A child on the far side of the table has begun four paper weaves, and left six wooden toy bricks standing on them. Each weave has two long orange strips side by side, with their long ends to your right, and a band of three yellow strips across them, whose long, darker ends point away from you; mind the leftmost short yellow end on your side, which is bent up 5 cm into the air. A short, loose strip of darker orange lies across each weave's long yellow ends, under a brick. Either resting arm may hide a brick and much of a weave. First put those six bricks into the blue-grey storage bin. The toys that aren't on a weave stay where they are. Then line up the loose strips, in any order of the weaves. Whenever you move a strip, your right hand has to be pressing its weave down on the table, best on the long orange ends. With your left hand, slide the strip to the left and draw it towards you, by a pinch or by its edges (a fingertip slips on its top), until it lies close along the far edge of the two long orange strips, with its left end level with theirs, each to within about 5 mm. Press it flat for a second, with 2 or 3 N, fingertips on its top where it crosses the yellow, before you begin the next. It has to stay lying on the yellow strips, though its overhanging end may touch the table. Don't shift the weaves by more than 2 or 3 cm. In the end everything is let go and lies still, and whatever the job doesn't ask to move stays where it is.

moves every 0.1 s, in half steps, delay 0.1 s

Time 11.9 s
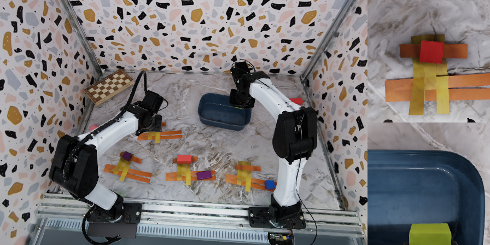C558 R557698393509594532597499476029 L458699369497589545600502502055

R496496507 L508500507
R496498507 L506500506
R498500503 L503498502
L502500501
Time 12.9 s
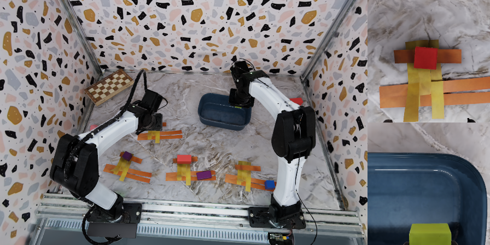C558 R557700395509594532597499476029 L458700373501588548600499500055

R508572526 L493566535506514501500
R506570525 L504558537509516501500
R506568525 L505554538510516499500
R504550516 L504538525508512498500
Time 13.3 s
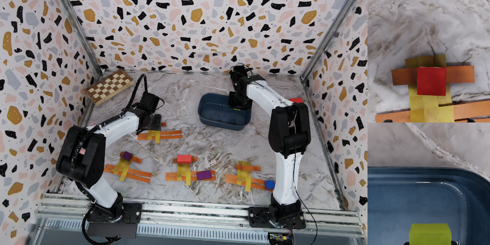C558 R558710399509595531597499476029 L457710379502587549600500495055

R503542511 L504532521505508499500
R501536510 L506528517505504499500
R502538508 L504534516
R503542502 L503532511
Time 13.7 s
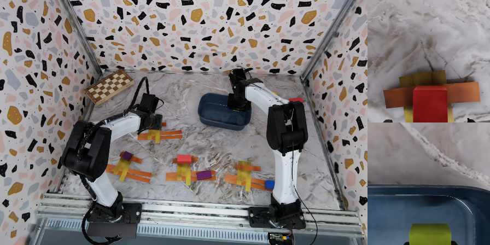C558 R558715401508594532597500476029 L458714383504586551600500492055

R504538500 L499526509
R504534500 L500522507
R504530500 L500522507
R505532499 L501522505
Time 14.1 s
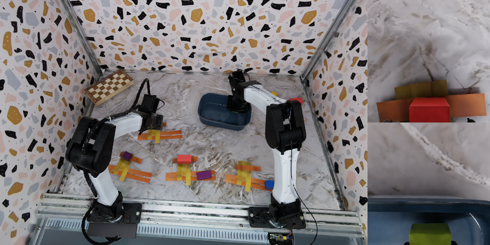C558 R558718402508594533597500476029 L458717385504585552600500492055

R504532498 L501518505
R505526496 L500512504
R503522495 L499506502
R504516493
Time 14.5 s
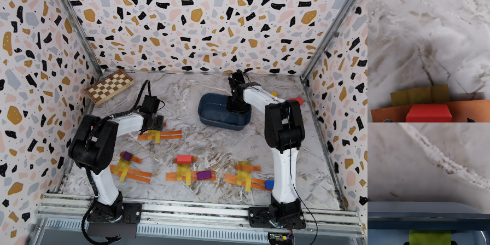C558 R558720403508594533597500476029 L458719385504586552600500492055

R504516493
R504516493
R503516490 L501504498
R502512492 L499504497
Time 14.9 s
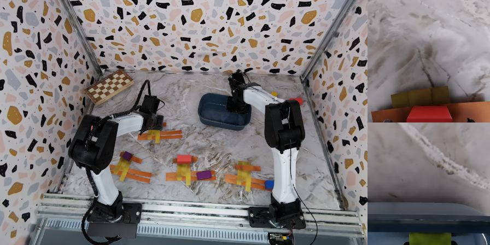C558 R559721402508594532597499476029 L458719386504585552600500492055

R502508497 L499504497
L499504497
L498506496
L498506496
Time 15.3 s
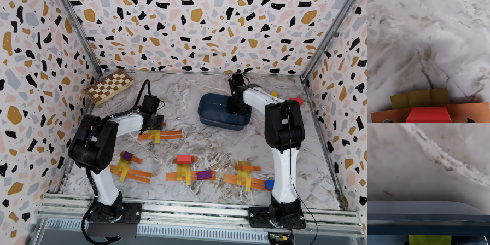C558 R559722402508594532597499476029 L458719386505585552600499492055

L498506496
L499504495
L500504496
L499502497
hold
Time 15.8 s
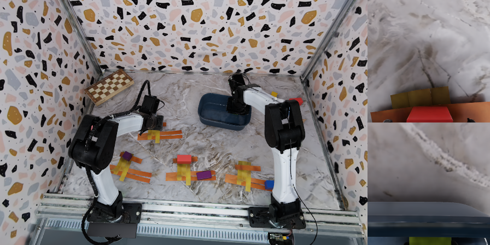C558 R559722402509594532597499476029 L458719386505585552600500492055

hold
R501500498500500500514 L501502498497500501463
R499500497500500500512 L501502498497500501463
R500500500500500500508 L501500498500500500481
R499496502 L501500498500500500489
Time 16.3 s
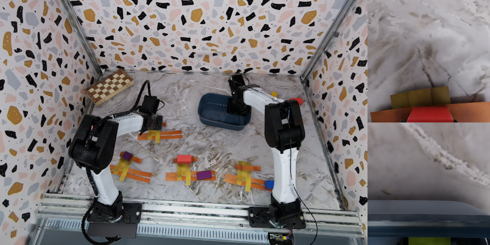C558 R559723401509594532597499476040 L458719386505585552600500492030

R499496502 L501500498500500500489
R499496502 L501500498500500500489
R499484502 L501490498
R499474502 L501478498
R501430487 L501444498
R505384473 L501410498
R505346452 L510380503
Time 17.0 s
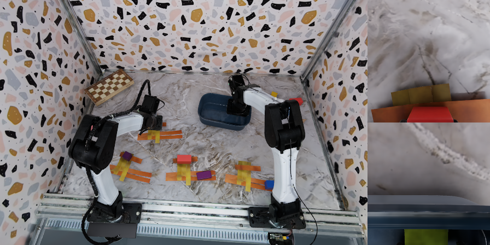C558 R560722399510596528597497476040 L457717385504587549600501492030

R501358466509500501500 L512396507505500499490
R501360452509500501500 L518400501
R487406435504498500508 L530432492500500500490
R479432413501496498508 L545438494503502499490
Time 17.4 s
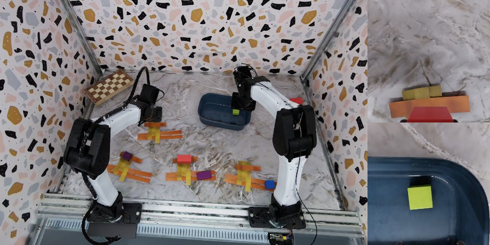C558 R561703394508594532597499476043 L460704387505586550600500491030

R466446404 L556442500
R470458429 L537454503505498499490
R470468436503500499507 L537464508507496500490
R471478434504500498507 L543480509506496501490
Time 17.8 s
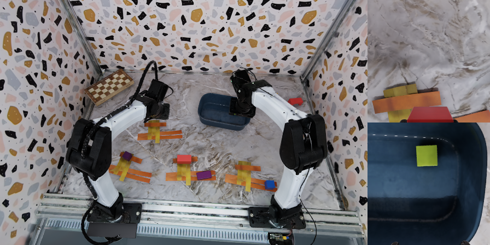C558 R555698381507595531598500480051 L469698386508585552599499487030

R466482420 L554486511506498501490
R468476440507500500500 L547486511506498501490
R469472442509500501507 L547482511507498500490
R470476441510502499507 L547480514508496498490
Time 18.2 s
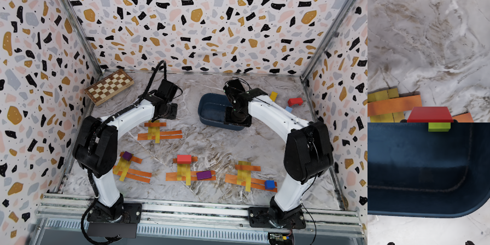C558 R549699370506595529599499484057 L477699386508585552599500484030

R465480426508502498500 L557478517508496498490
R469480442509502501500 L546482513508496498490
R472478444509502501507 L548482512508498498490
R473482440509504501507 L548482512507496500490
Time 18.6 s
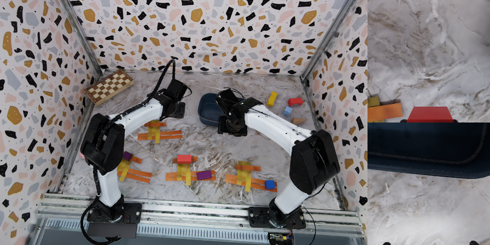C558 R543699360505595529599499487064 L485698387510584553598500482030

R468484428508502498500 L559480518510498499490
R472482442507502500500 L545482515510496499490
R475482444507504500507 L546484509507498500490
R478484438507506500507 L550482513508496498490
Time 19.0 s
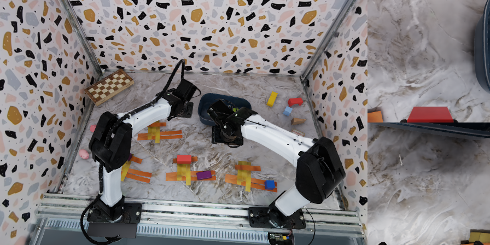C558 R536699350504595530599499490070 L494698388511584554598500480030

R473486424506504497500 L562480518510498499490
R479484437505502499500 L546484513510496499490
R482486440507504500507 L546484509507498500490
R484488437508506498507 L548484510507498500490
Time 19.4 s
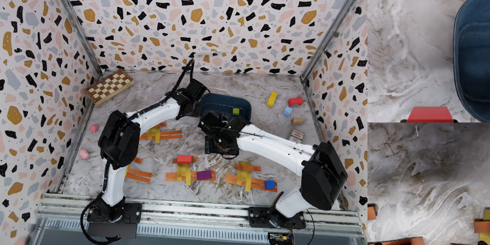C558 R530699340503595531600499493077 L502698389512582555598500479030

R477488424506504497500 L561480515510498499490
R482486440505504499500 L544484512508496498490
R487486444507506500500 L546486509507498500490
R485488438508506498500 L548486510507498500490
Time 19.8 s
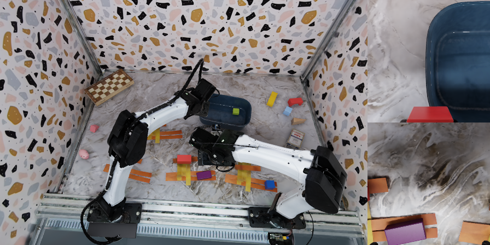C558 R524700329502595531600499495080 L511697390514581557597500477030

R479488430508504498500 L557484513507498500490
R485488443505504499500 L542486511507496500490
R493488456505508499500 L539488504506498501490
R495488465508508498500 L530488504506496501490
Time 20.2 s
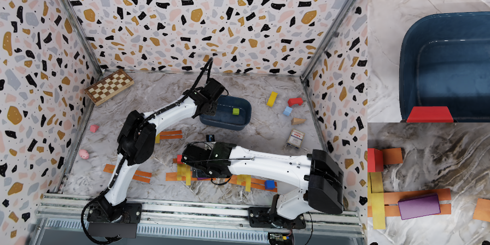C558 R518700319501595531600500498080 L519697392515580558597500475030

R493488465508506498500 L530486508507496500490
R490488469506504497500 L524486507505496499490
R493490480506506497500 L520488505504496500490
R495486485508506498500 L518488506504496500490
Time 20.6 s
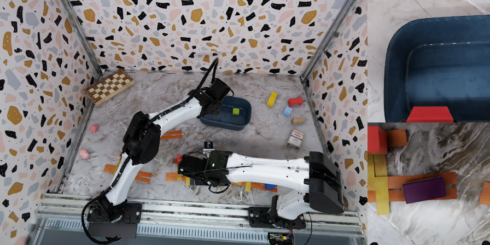C558 R516701313501595531600499498080 L523696393516579559597500474030

R495484488508504498500 L516488505504496500490
R494484490507504500500 L514490504504496500490
R496484491507504500500 L514490504504496500490
R496484491508502498500 L514488504505496499490
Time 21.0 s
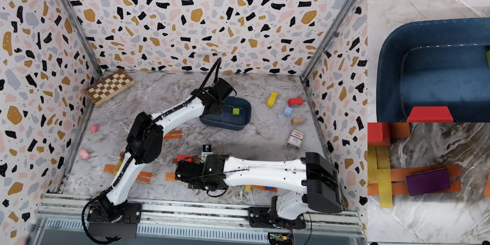C558 R515701310501595531600500497080 L526696393516579559597500474030

R498484492508502498500 L511488504505496499490
R499484497508502498500 L507488504505496499490
R502484504508504498500 L504488505505496499490
R504484505508502498500 L504488505505496499490
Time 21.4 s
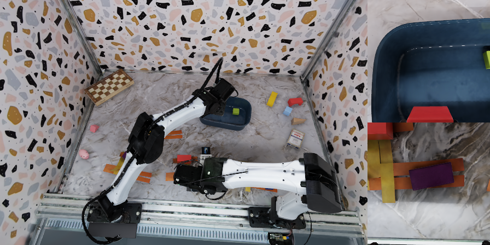C558 R514701309501595532600500497080 L526696393516579559596500473030

R504484505508502498500 L504488505505496499490
R504484505508502498500 L504488505505496499490
R504486505505502499500 L504488505505496499490
R502490504 L504490505
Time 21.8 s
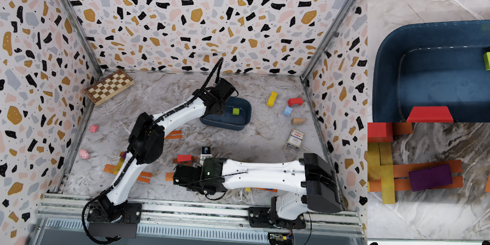C558 R514700309502594534600499496080 L527696393516578560597500474030

R503494502 L502496504
R502496501
hold
hold
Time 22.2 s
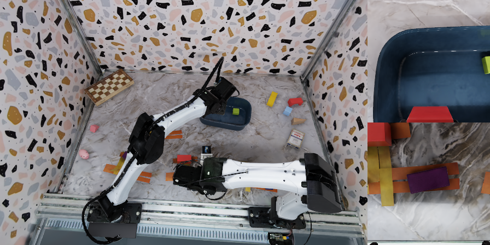C558 R514699309503594535600498496080 L527695394515578561597501475030

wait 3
R503524511499490502500 L506522517
R507548523499482502500 L509546536
R512562528500476500500 L513558545
R509570533499472502500 L511566553
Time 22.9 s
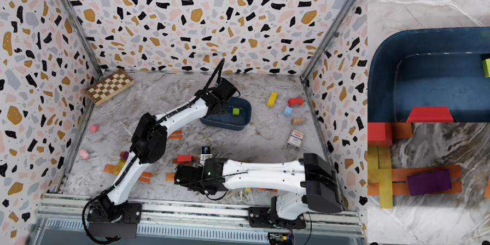C558 R516704311503594535600497501080 L529701396515578561597501476030

R494566534500470504500 L508558558
R489562531499470506500 L509544556502500497490
R485546521498476508500 L509524540
R484544516497482505500 L507522527
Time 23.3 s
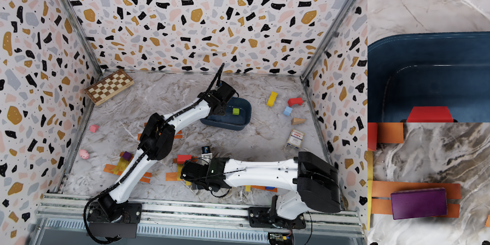C558 R518712316499593536599496512080 L530711404512578561598502478030

R487544513495488504500 L507522520
R493548512495492501500 L504524521
R498548511494494499500 L504524521
R499542506494494499500 L501522519
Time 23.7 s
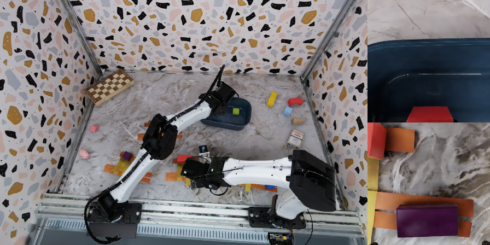C558 R516716319497593536599498515080 L531715406513578562598502478030

R500538504495496501500 L502516517
R502536504495496501500 L502512517
R505538503494496499500 L503510518499506497490
R502538504494496499500 L502512517
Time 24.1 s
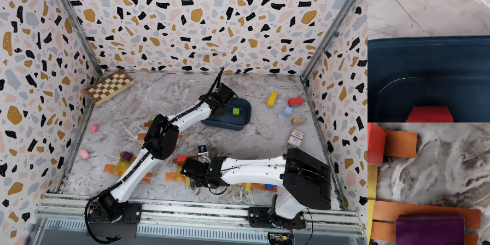C558 R515719321496593537599499515080 L531718407513578562598502478030

R504534500494496499500 L501510514
R505528499494498499500 L499508509
R508524495494498499500 L500502507
R508524495494498499500 L499502506
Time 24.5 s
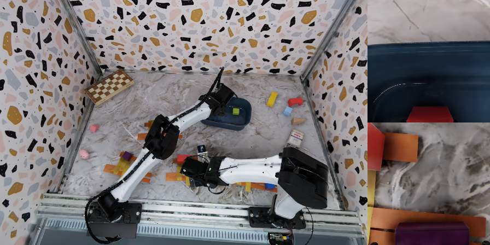C558 R514720321495593537599499516080 L531719408513578562597501478030

R508524495492498498500 L499502506
R509524493492498498500 L499502506
R509520493494498499500 L499502506
R505512496 L498502503
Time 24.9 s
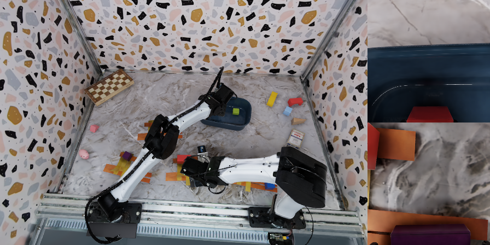C558 R515723321496594535599498516080 L531719409514578561597501476030

hold
hold
hold
hold
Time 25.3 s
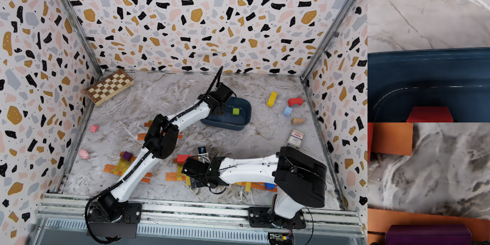C558 R515723321495594534599499517080 L531719409515578561597500475030

hold
hold
R503498499501500498468 L500502500500498500514
R500498500501500498468 L500502500500498500511
R500498500501500498483 L500502500500498500508
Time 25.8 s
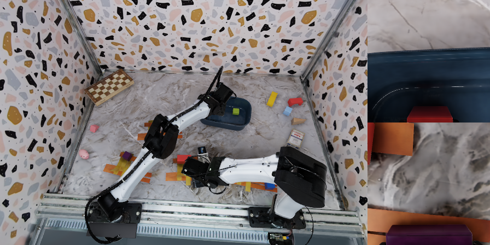C558 R515723321495594534599499517059 L531719409515578561597500475041

R503498499501500498490
R502498501501500498490
R500498500501500498490
R500488500 L500486500
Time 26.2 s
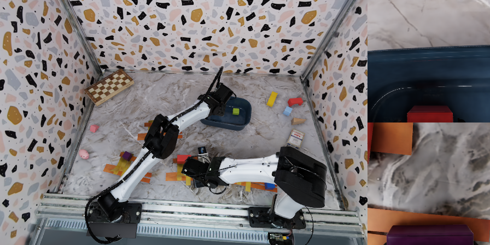C558 R516723320496594534599499517059 L531720409515578561597501475041

R499476502 L500474500
R496448502 L488436486
R492420505 L475404471
R491400507503500506490 L457380451
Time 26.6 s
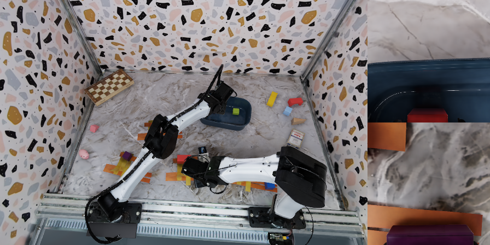C558 R516720320498595532598496517059 L531718408514579560597501476041

R496390507503500506490 L448342442
R503424502 L463358457505500496500
R514440508 L455390458506500494500
R522450513 L442440452500500500500
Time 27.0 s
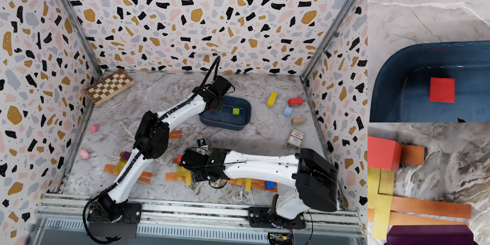C558 R514708321495594534599499517059 L525698402516577561597499475041

R519440523500502500490 L425470442495502504500
R517440533502504504490 L426460452498502499500
R520448542501506505490 L424448460504502493500
R526460543501506505490 L427444462505504491500
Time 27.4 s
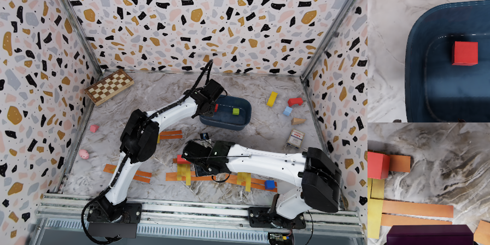C558 R518702326498594534599497514059 L512700393511582556597504476041

R525468545501506505490 L429452458505504491500
R522472545501506505490 L432460458504506493500
R518472548502506508490 L430470454501506494500
R516474551502506508490 L427472455501508494505
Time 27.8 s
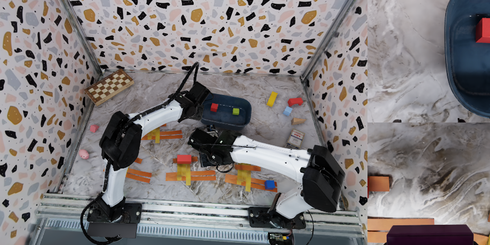C558 R524701334502594533600495507059 L500698385511583555597503476041

R514478550502504508490 L428472453501508494505
R514480550502504508490 L428472453503508495500
R513486552502504508490 L431474452503508495500
R511488555502504508490 L429478451501508494500
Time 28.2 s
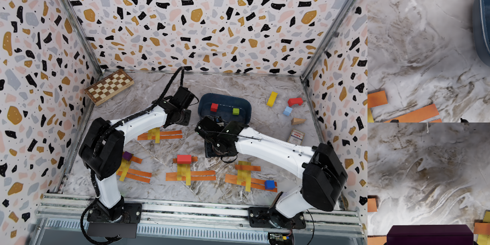C558 R531699342504594533600495501059 L485698377512584553597502475045

R509490556503504506490 L429480451500508496500
R504488560503504506490 L428482448500508496500
R501488561505504508490 L430484445499510497500
R502488564504506509490 L430488442499510497500
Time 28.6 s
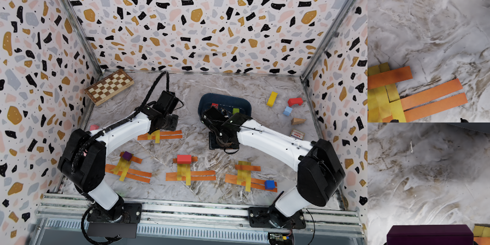C558 R534699349506595532600495497059 L474697371512585552597501475045

R502488564504506509490 L431492441499510497505
R499488564505506508490 L432496434497510498505
R496486565505506508490 L433498433496510500500
R496488565505506508490 L433500428495510501500
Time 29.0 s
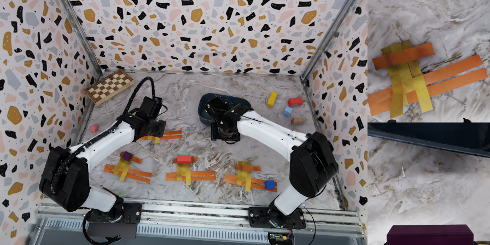C558 R536699358507595532600495492059 L462696364514584552597500475049

R495488567505506508490 L433504424493510500500
R496490565503506506490 L434508419492510502500
R495490564503506506490 L434510419492512502500
R495490564501506505490 L438512417490512501500
